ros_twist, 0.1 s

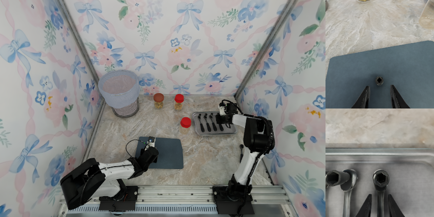R 486 -355 25, 55 3 -83, 6 -100 0, 25. L 238 133 55, 76 -20 -62, -25 -97 1, 30. Camera -117 74 901, 63 0 -78, 0 -100 1

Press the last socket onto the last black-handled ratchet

right_twist: {linear: {x: -0.008, y: -0.004, z: 0.029}, angular: {x: 0.00, y: 0.00, z: 0.00}}
right_gripper: {position: 0.026}
left_twist: {linear: {x: 0.005, y: -0.002, z: 0.000}, angular: {x: 0.00, y: 0.00, z: 0.00}}
left_gripper: {position: 0.029}
